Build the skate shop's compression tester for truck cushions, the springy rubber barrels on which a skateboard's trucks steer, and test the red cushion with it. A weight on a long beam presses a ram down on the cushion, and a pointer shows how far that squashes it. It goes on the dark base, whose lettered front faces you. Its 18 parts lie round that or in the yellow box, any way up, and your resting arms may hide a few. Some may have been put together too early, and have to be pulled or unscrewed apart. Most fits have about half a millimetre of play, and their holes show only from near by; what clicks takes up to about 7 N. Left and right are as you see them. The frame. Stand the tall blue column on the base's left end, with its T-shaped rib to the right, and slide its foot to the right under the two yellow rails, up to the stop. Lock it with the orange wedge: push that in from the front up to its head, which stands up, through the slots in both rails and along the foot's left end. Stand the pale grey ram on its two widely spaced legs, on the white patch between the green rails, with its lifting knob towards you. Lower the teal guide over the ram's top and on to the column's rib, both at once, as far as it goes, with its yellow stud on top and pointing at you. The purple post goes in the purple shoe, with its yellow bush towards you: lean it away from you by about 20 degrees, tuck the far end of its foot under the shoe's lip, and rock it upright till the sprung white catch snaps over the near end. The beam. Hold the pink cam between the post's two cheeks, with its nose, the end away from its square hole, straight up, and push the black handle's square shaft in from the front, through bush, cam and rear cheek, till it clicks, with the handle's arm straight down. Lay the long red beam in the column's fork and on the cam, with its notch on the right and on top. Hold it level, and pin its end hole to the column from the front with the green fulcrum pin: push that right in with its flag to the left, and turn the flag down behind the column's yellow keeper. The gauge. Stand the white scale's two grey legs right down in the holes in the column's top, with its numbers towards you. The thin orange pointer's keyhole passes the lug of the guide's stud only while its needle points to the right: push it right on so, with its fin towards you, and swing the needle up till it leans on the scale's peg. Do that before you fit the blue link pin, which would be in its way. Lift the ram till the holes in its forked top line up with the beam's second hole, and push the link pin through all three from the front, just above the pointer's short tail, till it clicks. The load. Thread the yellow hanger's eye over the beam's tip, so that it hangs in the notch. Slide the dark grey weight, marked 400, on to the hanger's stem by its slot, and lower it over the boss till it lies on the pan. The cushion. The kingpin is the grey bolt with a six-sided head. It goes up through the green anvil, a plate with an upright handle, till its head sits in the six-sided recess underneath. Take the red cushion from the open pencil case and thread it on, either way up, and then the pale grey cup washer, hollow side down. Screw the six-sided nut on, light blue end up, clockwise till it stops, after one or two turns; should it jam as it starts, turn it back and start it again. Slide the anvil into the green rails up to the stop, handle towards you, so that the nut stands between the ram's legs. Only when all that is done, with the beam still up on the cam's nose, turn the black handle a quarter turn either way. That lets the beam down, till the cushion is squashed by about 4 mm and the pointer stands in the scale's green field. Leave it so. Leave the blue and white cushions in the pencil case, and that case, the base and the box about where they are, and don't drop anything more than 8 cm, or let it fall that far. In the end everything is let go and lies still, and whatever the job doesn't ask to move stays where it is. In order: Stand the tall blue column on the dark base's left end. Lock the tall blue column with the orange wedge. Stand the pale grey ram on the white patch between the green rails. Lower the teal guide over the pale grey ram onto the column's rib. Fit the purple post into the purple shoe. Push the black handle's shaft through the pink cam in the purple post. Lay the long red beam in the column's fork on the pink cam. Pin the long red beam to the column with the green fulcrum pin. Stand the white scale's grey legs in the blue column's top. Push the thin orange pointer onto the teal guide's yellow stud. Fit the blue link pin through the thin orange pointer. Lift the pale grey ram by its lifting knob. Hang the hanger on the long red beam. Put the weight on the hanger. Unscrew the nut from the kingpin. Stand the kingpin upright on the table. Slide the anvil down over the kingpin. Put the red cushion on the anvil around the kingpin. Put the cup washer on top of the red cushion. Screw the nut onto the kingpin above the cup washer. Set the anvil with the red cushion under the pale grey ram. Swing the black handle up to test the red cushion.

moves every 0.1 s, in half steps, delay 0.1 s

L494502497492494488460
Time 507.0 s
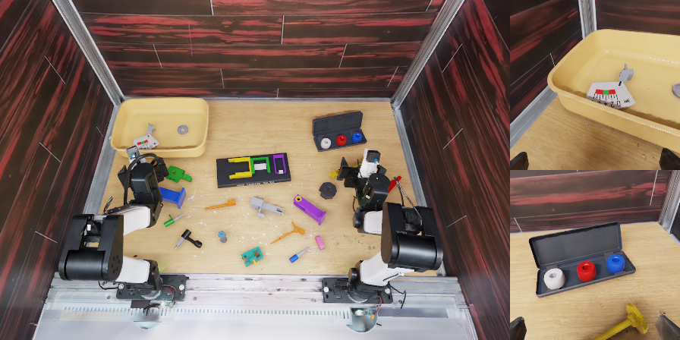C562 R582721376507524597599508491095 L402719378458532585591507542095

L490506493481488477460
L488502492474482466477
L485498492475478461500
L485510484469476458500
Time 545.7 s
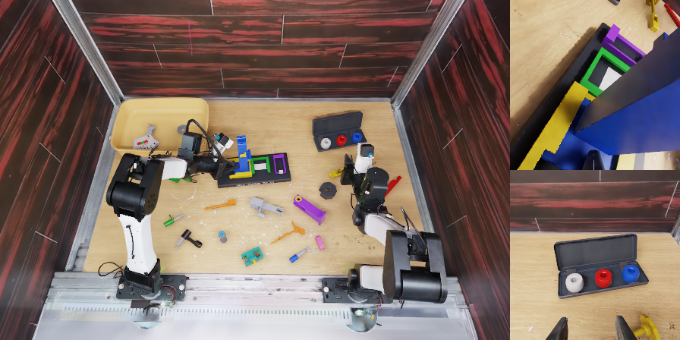C562 R575713375500525597600503499035 L482740381585550518543456422000

R444506478468476483500 L439450510504488507500
R440508476468474483500 L443442520505484512500
R441504478472474485500 L447444525505482512500
R437496479475472482500 L439434537506476516500
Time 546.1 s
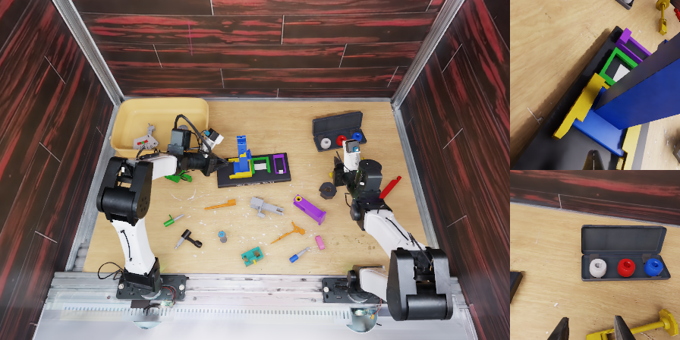C562 R564711373489540591599495514033 L472734384581554524550457425000

R434498476474468481500 L433432540506470519500
R443498479479472484500 L442446529504474516500
R440498476478470482500 L457462515502482511500
R433502472475466479500 L470480503498488507500
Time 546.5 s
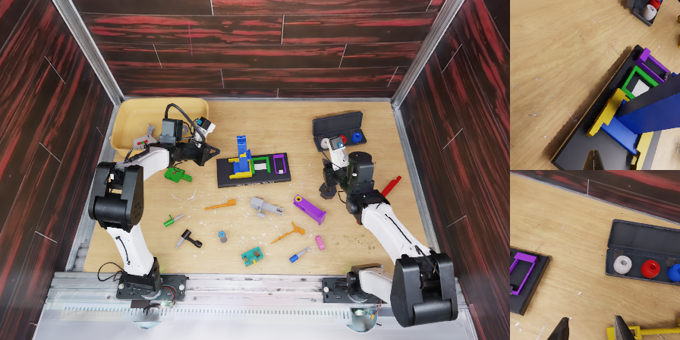C562 R555710371480551584595490529033 L466726390574558534561464429000

R418500473476460476500 L478488496498492504500
R415506472474458475500 L482486498499494501500
R419522468471456475500 L482482498
R422528466471456475500 L485482498
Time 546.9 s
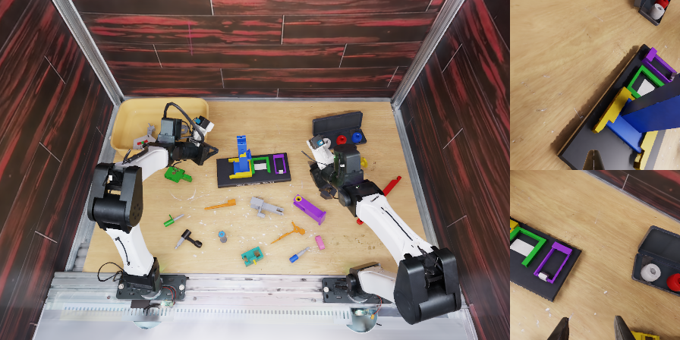C562 R543708369471559576587484546033 L465727390572560535563465431000

R422528466473456473500 L485482498
R418528464474454475500 L492484500
R419530466477454475500 L496494498
R421532464477454475500 L499504499
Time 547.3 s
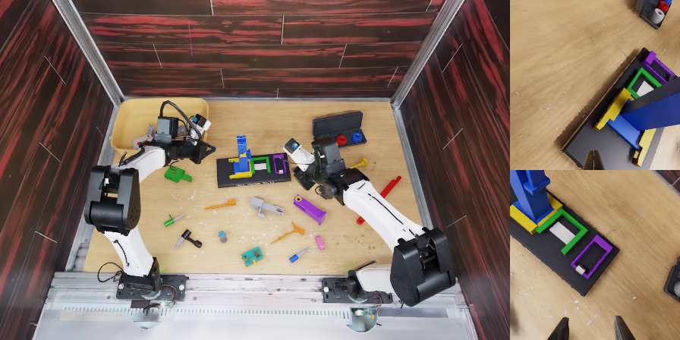C562 R530712365464571560573481566033 L463724391571560537564465432000

R422534463478452476500 L499506499
R421534464477452478500 L499506499
R422536463477452478500 L499504499
R421538461477450478500 L499504499
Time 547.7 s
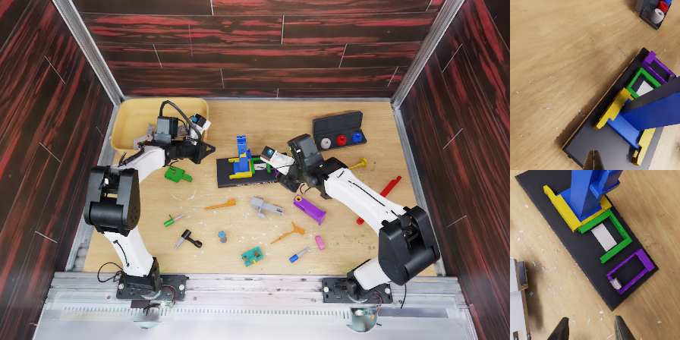C562 R515717362461582543551480584033 L463724390571560537564465432000

R422540460477450478500 L501504499
R424542459478450479500 L501504499
R451530464482464484500 L501504499
R452532463482464484500 L501504499
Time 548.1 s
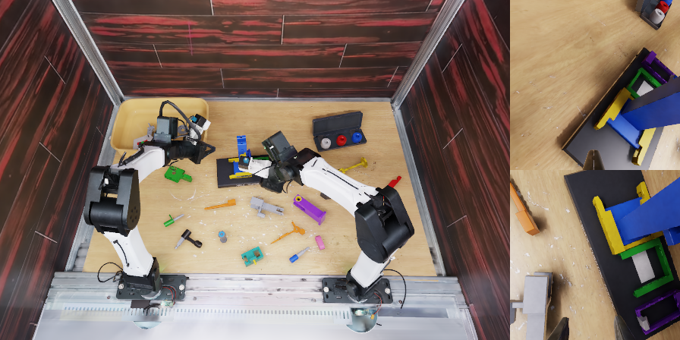C562 R501722359462589527528483595033 L463724390571560537565465432000

R446534462481460482500 L501504499
R453528470484468488500 L501504499
R452534463482466487500 L501504499
R461532460481468485500 L501504499
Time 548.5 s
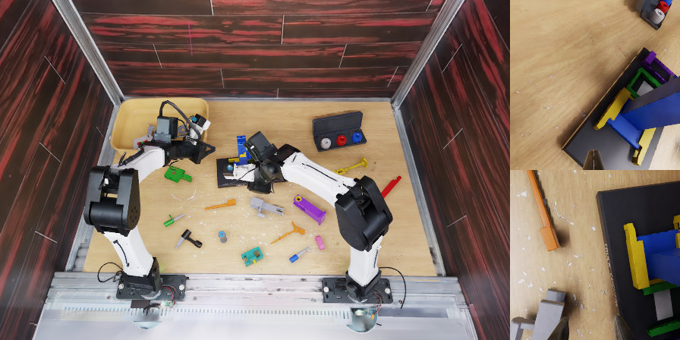C562 R493727357465592517511486598033 L463724390571560537565465432000

R455530468482468487500 L501504499
R469524469485474489500 L501504499
R480524467484478488500
R484520468485480489500 L501504499
